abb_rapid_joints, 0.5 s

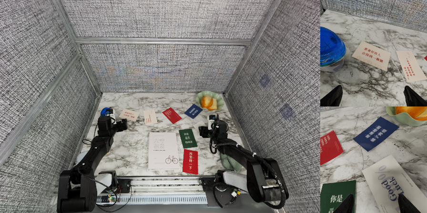R joints 4 69 23 7 -6 9, 327 -271 77, 77 14 -62, 5 -98 -17, 62. L joints 4 65 29 4 8 -10, 347 301 138, 86 -10 -50, 2 -97 22, 88. Camera -141 52 868, 64 -2 -77, -2 -100 2
T_ROB_R: MoveAbsJ [3.9,68.8,23.1,7.5,-6.2,8.6], vmax, fine, tool0;
T_ROB_R: g_MoveTo 61.6;
T_ROB_L: MoveAbsJ [3.8,64.5,29.1,4.5,8.0,-10.0], vmax, fine, tool0;
T_ROB_L: g_MoveTo 87.9;

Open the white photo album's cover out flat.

T_ROB_R: MoveAbsJ [10.0,66.4,30.5,-21.3,-19.8,16.6], vmax, fine, tool0;
T_ROB_R: g_MoveTo 35.5;
T_ROB_L: MoveAbsJ [3.7,63.0,44.7,-27.9,25.7,-20.8], vmax, fine, tool0;
T_ROB_L: g_MoveTo 86.1;
